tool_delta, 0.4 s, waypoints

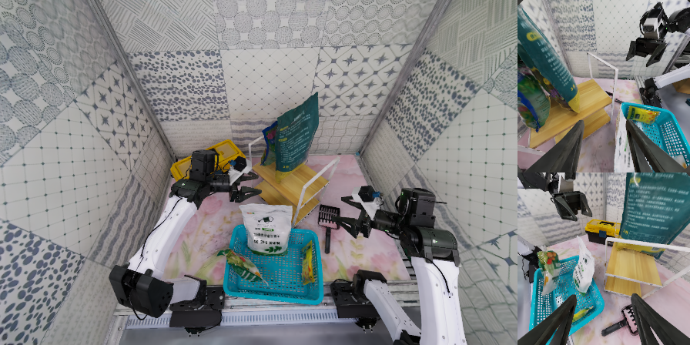R 248 549 297, -76 39 52, 56 -2 83, 73. L -16 535 385, 95 27 16, 16 2 -99, 59. Camera 894, -1 78 63, 100 1 0

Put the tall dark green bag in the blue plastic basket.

R500500500500500500501 L642422518567518489511
